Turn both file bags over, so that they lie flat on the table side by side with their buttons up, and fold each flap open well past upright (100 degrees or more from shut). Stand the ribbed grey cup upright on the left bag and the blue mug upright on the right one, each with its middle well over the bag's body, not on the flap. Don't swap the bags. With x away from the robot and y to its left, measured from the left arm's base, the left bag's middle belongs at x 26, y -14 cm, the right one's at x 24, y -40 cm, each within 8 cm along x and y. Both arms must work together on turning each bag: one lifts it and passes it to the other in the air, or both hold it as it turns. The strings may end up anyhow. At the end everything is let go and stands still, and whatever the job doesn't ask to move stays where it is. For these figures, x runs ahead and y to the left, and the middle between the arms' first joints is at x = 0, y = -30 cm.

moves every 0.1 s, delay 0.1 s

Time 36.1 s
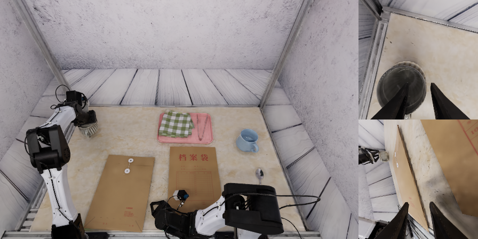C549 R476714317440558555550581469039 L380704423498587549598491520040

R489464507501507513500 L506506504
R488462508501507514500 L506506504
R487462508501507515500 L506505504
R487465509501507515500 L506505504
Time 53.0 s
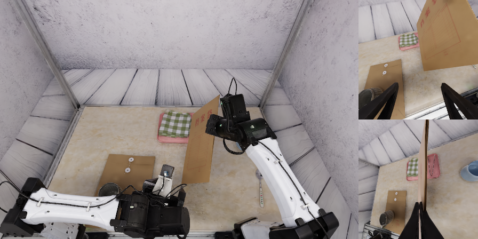C549 R528644369476570567593536497000 L493661319521553582596504472079

R492477505505508490500 L525477503515493500500
R493477505506509489500 L525476503515493501500
R492479504505508491500 L524476503514493500500
R492479503506508490500 L525477502515493501500
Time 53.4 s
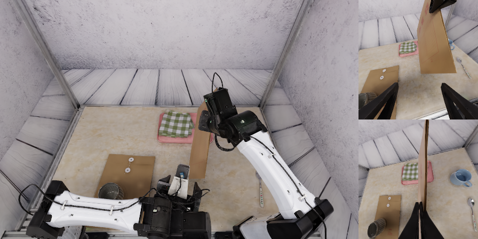C549 R525638371493568573598518493000 L506654319518543589598504478079

R494479504506509488500 L525476502516493502500
R493480504506508490500 L523478502514494502500
R496487503504506495500 L510486502511496503500
R500494501502504500500 L497493502508497505500
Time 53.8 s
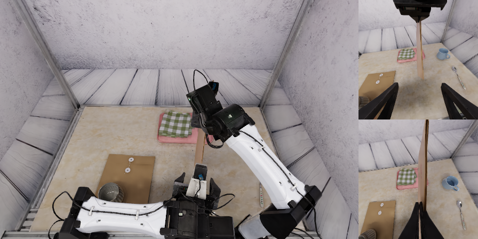C549 R523633372507564577599504487000 L515649320514534593599504484079

R499496500501502503500 L495498516506498504500
R496496500501501505500 L500502528505499502500
R494496500500500506500 L502504528505499502500
R493496500500500506500 L502497531504499499500
